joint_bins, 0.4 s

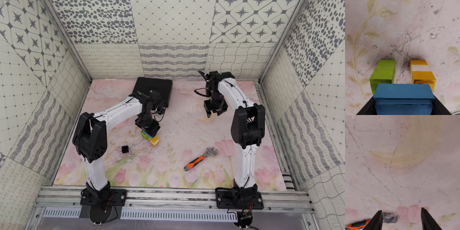R joints 13 121 110 -81 1 0, 391 -216 107, -4 -2 -100, 22 -98 1, 52. L joints -33 109 87 -69 -2 5, 296 116 87, -1 1 -100, -62 -79 0, 63. Camera -160 -33 898, 57 3 -82, 2 -100 -2

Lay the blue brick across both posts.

128 128 128 128 128 128 142 128 128 128 128 128 128 60
